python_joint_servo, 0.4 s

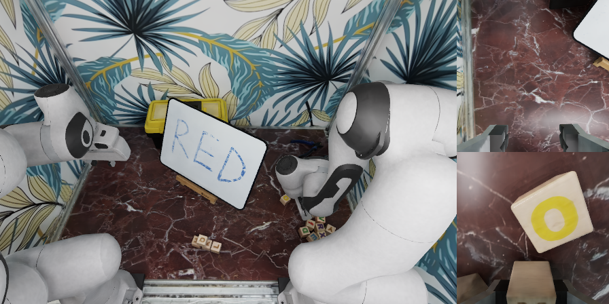R joints -11 19 5 -153 -88 155 26, 343 -338 27, 7 -40 -91, 99 15 1, 29. L joints 17 -33 -10 -163 -6 131 59, 329 354 263, 0 0 -100, 0 -100 0, 44. Camera -102 -45 882, 62 0 -79, 2 -100 2
right.servo_j([-0.192, 0.330, 0.093, -2.677, -1.533, 2.705, 0.457])
right.gripper.move(0.029)
left.servo_j([0.301, -0.574, -0.166, -2.850, -0.112, 2.284, 1.021])
left.gripper.move(0.044)

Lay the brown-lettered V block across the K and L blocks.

right.servo_j([-0.183, 0.068, 0.138, -2.821, -1.232, 2.678, 0.196])
right.gripper.move(0.000)
left.gripper.move(0.043)
